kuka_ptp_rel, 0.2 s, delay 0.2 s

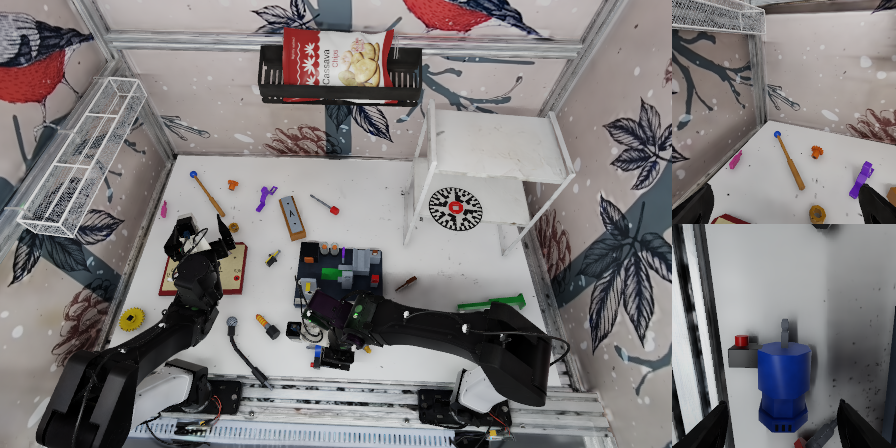R joints 68 91 58 -41 -3 -19, 111 2 66, 2 26 -96, 100 -5 1, 72. L joints -12 65 15 49 -32 -2, 341 323 208, 93 36 -3, 36 -93 1, 94. Camera -108 -19 932, 54 2 -84, 4 -100 0

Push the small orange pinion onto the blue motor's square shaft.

R: PTP_REL {A1 0.11, A2 0.88, A3 -0.44, A4 1.48, A5 0.08, A6 -0.02}
R: GRIP(72.3)
